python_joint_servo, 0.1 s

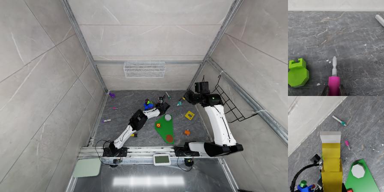R joints 5 77 99 -69 0 46, 329 -276 365, 68 7 -73, -46 -73 -50, 17. L joints -52 145 114 -15 -45 -34, 467 -112 68, 85 4 -52, 3 -100 -3, 13. Camera -122 65 910, 65 -1 -76, -1 -100 0
right.servo_j([0.092, 1.345, 1.732, -1.209, -0.007, 0.808])
right.gripper.move(0.017)
left.servo_j([-0.916, 2.529, 1.989, -0.262, -0.777, -0.589])
left.gripper.move(0.013)

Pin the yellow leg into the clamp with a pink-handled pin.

right.gripper.move(0.000)
left.servo_j([-0.970, 2.410, 1.892, -0.354, -0.807, -0.561])
left.gripper.move(0.000)
